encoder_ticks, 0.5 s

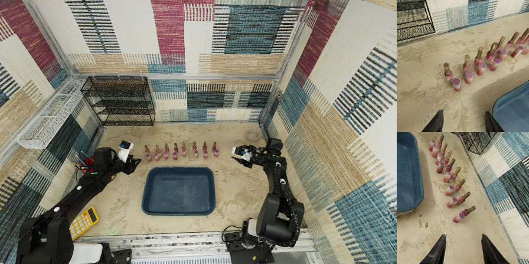R joints -25 76 55 -33 -59 -85, 336 -308 207, 64 63 -43, 75 -41 52, 44. L joints -7 81 51 -6 24 16, 394 189 165, 67 -49 -56, -58 -81 2, 50. Camera -116 -48 911, 65 -10 -75, -14 -99 2
1758,2913,2675,1672,1381,1076,44,1967,2973,2624,1979,2324,2231,50

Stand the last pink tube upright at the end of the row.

1758,2913,2675,1672,1381,1076,44,2082,2930,2619,1910,2457,2341,50
